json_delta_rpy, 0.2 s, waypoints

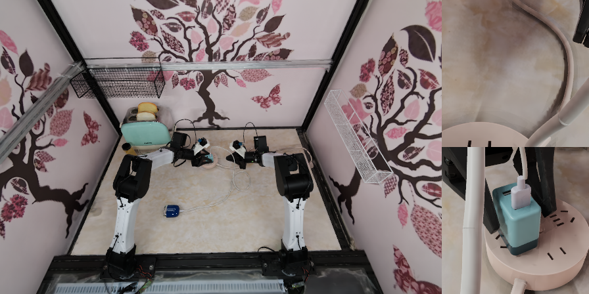R 461 -95 82, 21 92 -34, 98 -22 0, 0. L 485 10 61, 18 -85 -49, -97 -24 6, 46. Camera -123 -56 869, 64 0 -77, -2 -100 -1

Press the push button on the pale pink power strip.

{"right": {"position": {"x": 0.0, "y": -0.1, "z": -0.1}, "rotation": {"roll": 0.1, "pitch": 0.4, "yaw": 0.0}}, "left": {"position": {"x": -9.0, "y": 2.7, "z": -7.8}, "rotation": {"roll": 2.9, "pitch": 1.7, "yaw": -0.6}}}
